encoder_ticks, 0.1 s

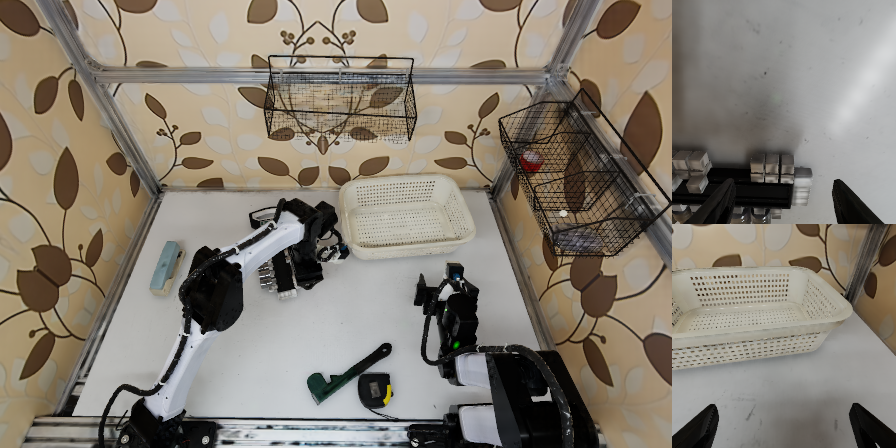R joints 3 78 8 55 8 1, 336 -307 107, 96 -8 -27, -8 -100 1, 92. L joints -36 140 126 -80 -4 35, 381 38 52, 1 8 -100, -95 -32 -3, 67. Camera -116 -59 889, 63 1 -78, 1 -100 -1
2082,2934,2142,2669,2138,2063,92,1634,3640,3485,1136,2004,2452,67

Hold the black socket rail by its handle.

2082,2934,2142,2669,2138,2063,92,1645,3612,3380,1255,2005,2463,66
